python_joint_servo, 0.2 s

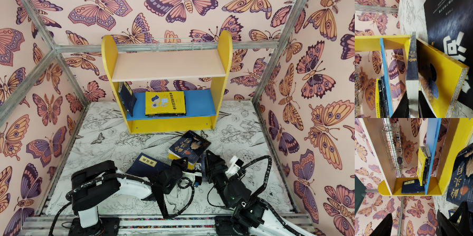R joints 55 17 9 8 35 90, 209 -170 224, 94 35 1, 1 1 -100, 59. L joints -68 108 45 39 -35 75, 260 -86 92, 81 -48 -34, -30 16 -94, 13. Camera -130 -55 882, 64 0 -77, -1 -100 -1
right.servo_j([0.963, 0.290, 0.165, 0.135, 0.611, 1.566])
right.gripper.move(0.059)
left.servo_j([-1.192, 1.881, 0.786, 0.674, -0.605, 1.312])
left.gripper.move(0.013)

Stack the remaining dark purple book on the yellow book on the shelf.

right.gripper.move(0.060)
left.servo_j([-1.155, 1.790, 0.720, 0.741, -0.373, 1.455])
left.gripper.move(0.000)
